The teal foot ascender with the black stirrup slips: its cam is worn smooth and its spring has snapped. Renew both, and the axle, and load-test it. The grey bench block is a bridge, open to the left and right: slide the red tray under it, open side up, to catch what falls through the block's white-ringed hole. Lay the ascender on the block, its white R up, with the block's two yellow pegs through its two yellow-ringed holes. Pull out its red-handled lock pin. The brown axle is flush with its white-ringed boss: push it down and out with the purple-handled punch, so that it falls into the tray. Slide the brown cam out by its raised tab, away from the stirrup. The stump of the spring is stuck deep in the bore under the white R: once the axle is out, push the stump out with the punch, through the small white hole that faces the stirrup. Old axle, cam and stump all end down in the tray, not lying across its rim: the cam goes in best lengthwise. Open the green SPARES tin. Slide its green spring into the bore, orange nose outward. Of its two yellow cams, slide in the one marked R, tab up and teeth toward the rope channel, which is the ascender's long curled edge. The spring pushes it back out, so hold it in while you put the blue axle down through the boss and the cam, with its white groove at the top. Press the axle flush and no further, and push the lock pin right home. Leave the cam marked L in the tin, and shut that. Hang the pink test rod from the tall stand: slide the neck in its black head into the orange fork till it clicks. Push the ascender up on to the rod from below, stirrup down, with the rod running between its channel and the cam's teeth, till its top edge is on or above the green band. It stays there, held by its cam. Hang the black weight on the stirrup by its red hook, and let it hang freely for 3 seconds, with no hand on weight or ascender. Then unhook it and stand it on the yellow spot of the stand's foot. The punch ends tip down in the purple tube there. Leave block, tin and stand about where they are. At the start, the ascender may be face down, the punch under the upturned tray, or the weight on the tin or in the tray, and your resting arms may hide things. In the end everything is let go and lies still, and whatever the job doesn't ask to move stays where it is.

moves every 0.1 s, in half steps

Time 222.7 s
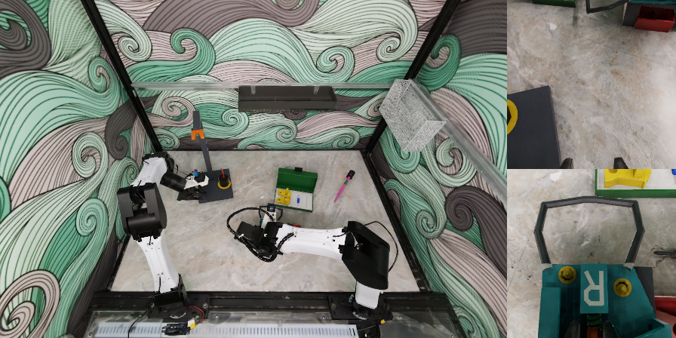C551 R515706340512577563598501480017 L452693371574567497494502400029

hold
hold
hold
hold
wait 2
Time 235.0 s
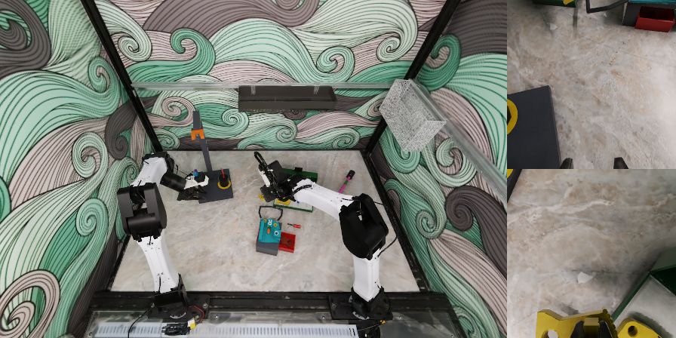C551 R515701381475583550586496550010 L452692371574567497494502400029

R406456478510438518500
R403460481511438519500
R401466481510438518500
R404480478509438516500
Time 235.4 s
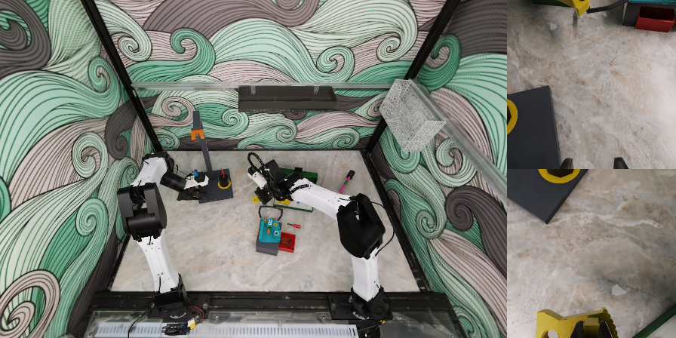C551 R505700379461582542570497571010 L452692371574567497494502400029

R404486475506438516500
R407488473506436516500
R407488470505436514500
R412492466502436514500
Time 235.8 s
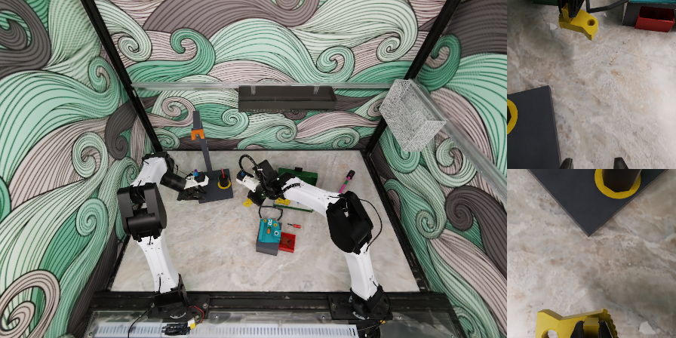C551 R493703376449581529546497589010 L452692371574567497494502400029

R413498462502436514500
R415508457501436513500
R421516458498440513500
R437506462498452513500
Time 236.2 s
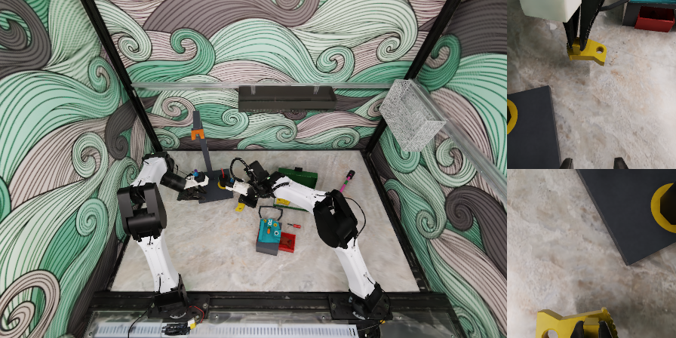C551 R485709374444581516524497597010 L452692371574567497494502400029

R450506464498462513500
R460502469499468514500
R458500476499472514500
R460498479499476514500
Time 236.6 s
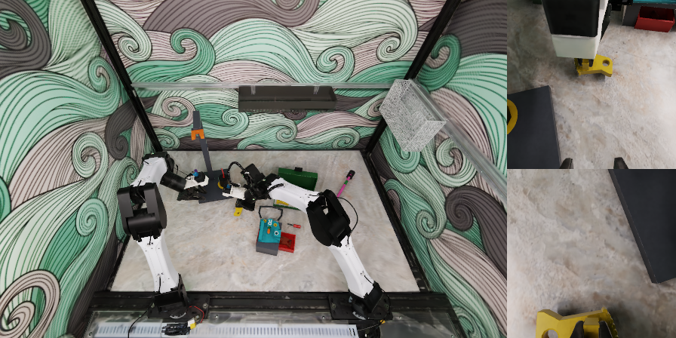C551 R482714372443582509513498599010 L452692371574567497494502400029

R464496481498482515500
R470492481498486515500
R473490484498488515500
R471492485498490515500
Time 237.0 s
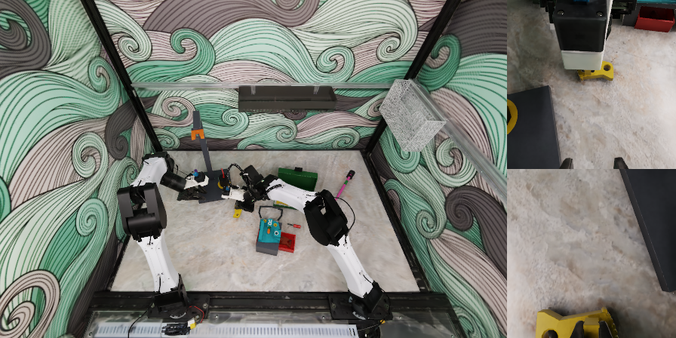C551 R481716371443582507510498600010 L452692371574567497494502400029

R474496486498490515500
R474500486498490515500
R474498486498490515500
R477498483498492513500
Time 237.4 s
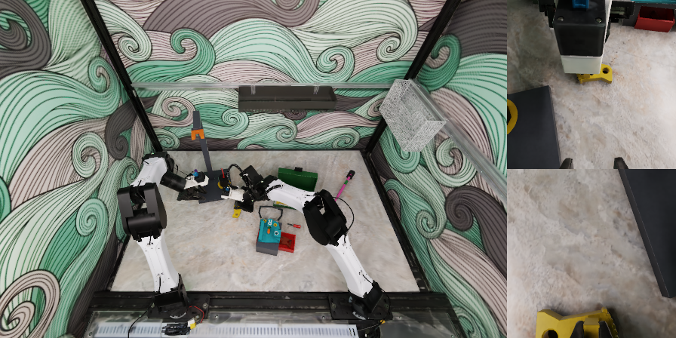C551 R480717372442581507509497600010 L452692371574567497494502400029

R479500482496492511500
R481500482496492511500
R481498482496492511500
R483500480496492511500
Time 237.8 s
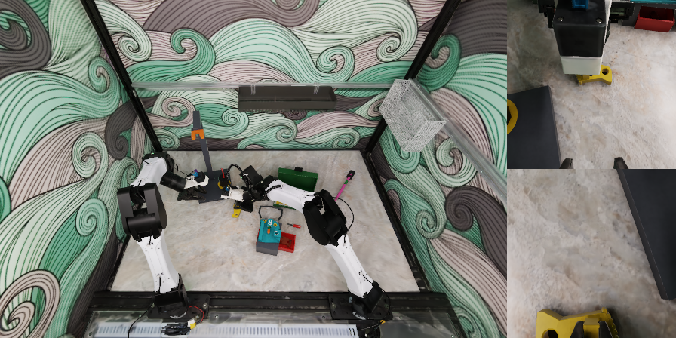C551 R480717372441580507509497600010 L452692371574567497494502400029

R483500480495492510500
R486498481495494510500
R491498484497496505500
R494498490
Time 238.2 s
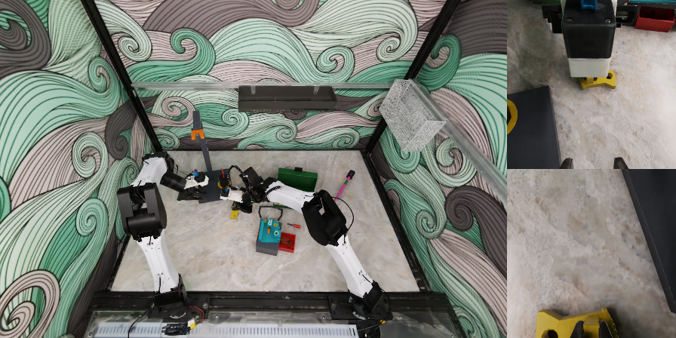C551 R478717370437577505506498600010 L452692371574567497494502400029

R499498493
R502498493
R503498495
R505498496
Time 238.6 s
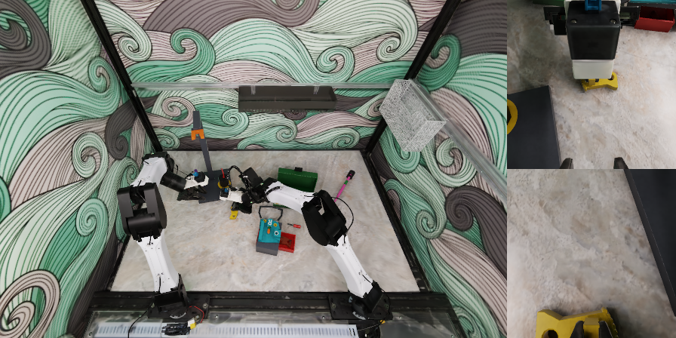C551 R477717370436577505505499600010 L452692371574567497494502400029

R505498496
R504498499
R504498499
R504498499
R504500499
R504498499
R504498499
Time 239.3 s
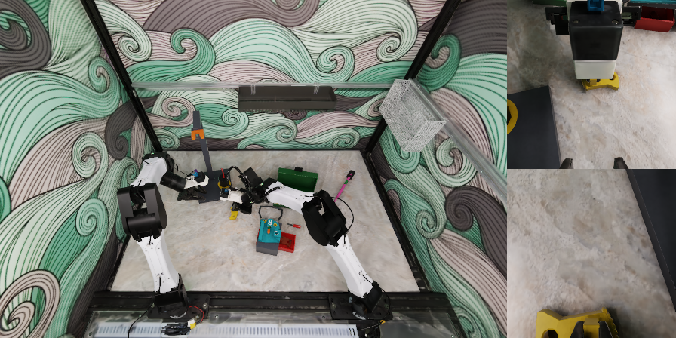C551 R477717369437577504505499600010 L452692371574567497494502400029

R504498502
R503498503
R502498506
R502498506
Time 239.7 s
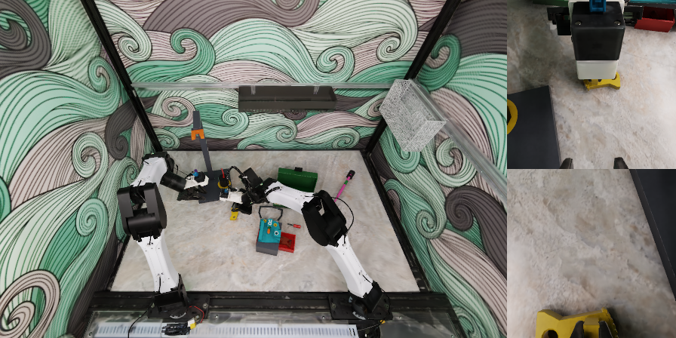C551 R477717369437578504505500600010 L452692371574567497494502400029

R502498506500500500516
R501498504500500500516
R500496506501500502512
R494490511504500505500
